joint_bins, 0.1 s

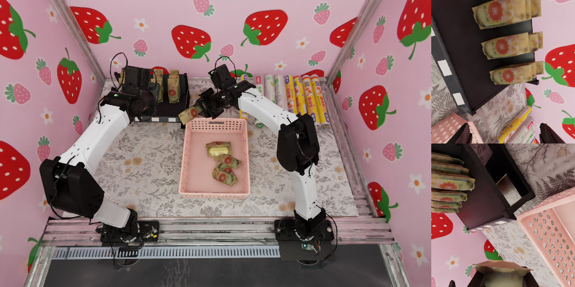R joints 36 122 109 -37 -22 86, 421 68 171, 27 65 -71, -59 -47 -66, 31. L joints -15 86 79 -36 -11 -87, 418 228 244, 73 0 -68, 66 -23 71, 63. Camera -167 -3 889, 51 1 -86, -1 -100 -1

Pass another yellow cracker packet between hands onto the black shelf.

132 135 134 136 134 139 79 126 126 126 128 126 116 174
